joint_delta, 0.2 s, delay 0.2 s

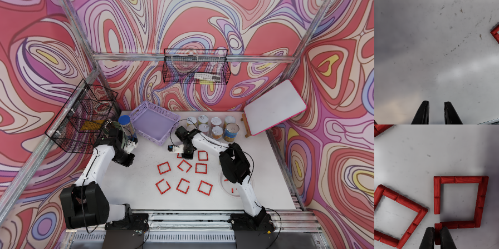R joints 42 129 104 -56 -3 -43, 345 19 37, 9 14 -99, 99 -9 7, 6. L joints 8 80 62 -63 5 29, 261 325 122, 15 -6 -99, -36 -93 0, 19. Camera -101 17 896, 63 0 -78, 0 -100 1

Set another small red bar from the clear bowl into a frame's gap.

R499506492514500501494 L500500500500500500501
